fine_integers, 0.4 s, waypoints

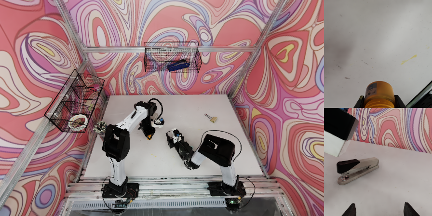R 321 5 86, 91 41 -9, 42 -91 2, 59. L 288 152 104, -21 -4 -98, -85 -49 20, 32. Camera -124 67 892, 64 -1 -77, -1 -100 0
32052,487,8611,-20841,-4766,-19156,5878,28755,15207,10417,25852,-15094,-2483,3189

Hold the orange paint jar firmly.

22138,6628,9611,-20678,-3667,-20112,5952,26527,13239,10217,24143,-16824,-2226,2016
